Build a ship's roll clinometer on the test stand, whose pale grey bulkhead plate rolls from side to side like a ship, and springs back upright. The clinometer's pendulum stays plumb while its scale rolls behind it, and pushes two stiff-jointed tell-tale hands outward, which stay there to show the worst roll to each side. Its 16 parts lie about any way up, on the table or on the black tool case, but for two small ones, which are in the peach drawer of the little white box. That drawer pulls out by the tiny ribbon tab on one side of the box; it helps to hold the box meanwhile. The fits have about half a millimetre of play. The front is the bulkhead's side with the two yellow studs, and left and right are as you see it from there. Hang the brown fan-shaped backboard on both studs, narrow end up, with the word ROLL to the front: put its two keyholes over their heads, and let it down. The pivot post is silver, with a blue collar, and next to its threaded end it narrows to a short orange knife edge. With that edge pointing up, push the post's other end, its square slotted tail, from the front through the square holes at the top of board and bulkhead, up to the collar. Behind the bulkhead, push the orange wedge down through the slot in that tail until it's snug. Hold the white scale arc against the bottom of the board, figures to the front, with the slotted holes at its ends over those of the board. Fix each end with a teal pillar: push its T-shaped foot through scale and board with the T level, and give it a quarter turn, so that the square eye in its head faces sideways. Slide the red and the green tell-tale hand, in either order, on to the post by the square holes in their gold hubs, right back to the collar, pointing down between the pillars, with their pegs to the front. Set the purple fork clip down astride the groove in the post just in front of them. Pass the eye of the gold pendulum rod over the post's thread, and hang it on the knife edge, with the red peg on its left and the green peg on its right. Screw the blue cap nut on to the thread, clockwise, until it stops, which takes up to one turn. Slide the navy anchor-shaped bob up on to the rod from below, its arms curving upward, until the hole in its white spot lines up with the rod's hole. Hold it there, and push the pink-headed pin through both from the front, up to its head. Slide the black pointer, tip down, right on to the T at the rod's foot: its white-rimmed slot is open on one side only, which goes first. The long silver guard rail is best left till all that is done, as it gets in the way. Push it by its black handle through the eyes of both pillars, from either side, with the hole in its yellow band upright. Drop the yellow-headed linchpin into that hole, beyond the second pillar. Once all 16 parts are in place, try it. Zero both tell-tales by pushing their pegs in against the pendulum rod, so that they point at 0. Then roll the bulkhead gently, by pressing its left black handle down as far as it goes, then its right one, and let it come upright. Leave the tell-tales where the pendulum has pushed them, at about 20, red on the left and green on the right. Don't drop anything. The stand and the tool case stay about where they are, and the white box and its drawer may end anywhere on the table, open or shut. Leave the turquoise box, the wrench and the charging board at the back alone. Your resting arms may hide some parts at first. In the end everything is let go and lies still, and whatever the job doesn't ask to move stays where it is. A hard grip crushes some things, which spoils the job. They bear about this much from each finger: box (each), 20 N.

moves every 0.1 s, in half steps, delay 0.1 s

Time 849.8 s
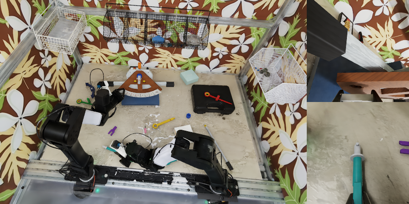C556 R456718321420551532537500593009 L460692401537530588564423500035

R502502500500500498492
R502502498500500498492
R502500500500500498492
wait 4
R504492496
R507486491
R518470495496502500492
R526454502494506502492
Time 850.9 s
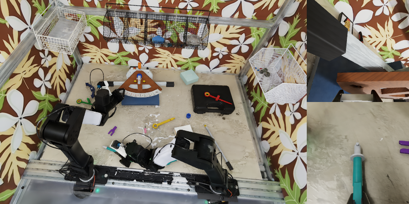C556 R457717321421552532537500593009 L460692401537530588564423500035

R530448522489516513492
R527446540482526524492
R527456560477534532492
R526460568475538536492
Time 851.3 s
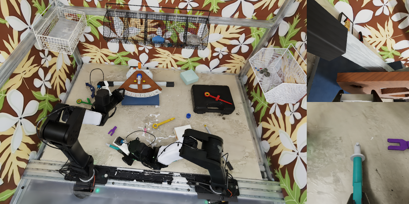C556 R462714325422552535545507589009 L460692401537530588564423500035

R522452568475538542492
R518446569476540546492
R519444567476538548492
R523446566476538550492
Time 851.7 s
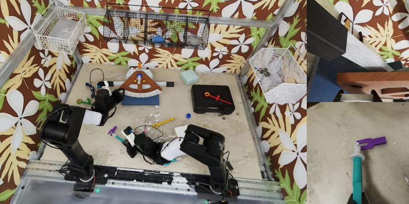C556 R466712335423547543559526577009 L460692401537530588564423500035

R527448566476538550492
R531448566476538550492
R533448566478538552492
R537450565478538552492
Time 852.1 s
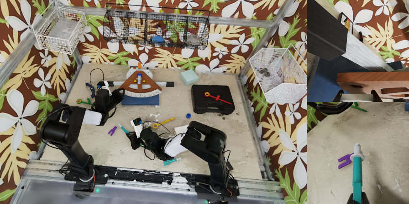C556 R472709345424540552565546560009 L460692401537530588564423500035

R539450563480536552492
R543452561480534552492
R545454559480534554492
R549456556480534554492
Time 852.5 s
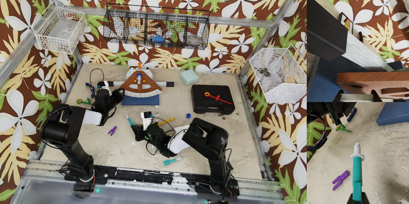C556 R478705354427531561563565542009 L460692401537530588564423500035

R551456556482532554492
R553458554482532554492
R556460552482530556492
R558460547484530555492
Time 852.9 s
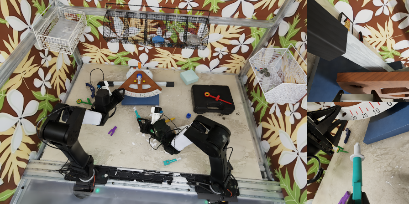C556 R486701363432523570553581525009 L460692401537530588564423500035

R562462545484528555492
R564462543487528557492
R566460543487526557492
R565462539489526557492
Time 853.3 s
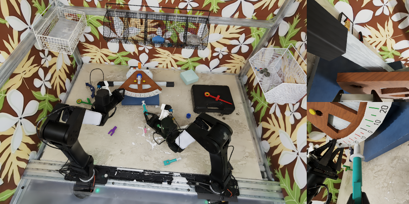C556 R496698370438514577535593510009 L460692401537530588564423500035

R546466526494518545492
R542468521495516541492
R539472517497514538492
R543476517497514536492
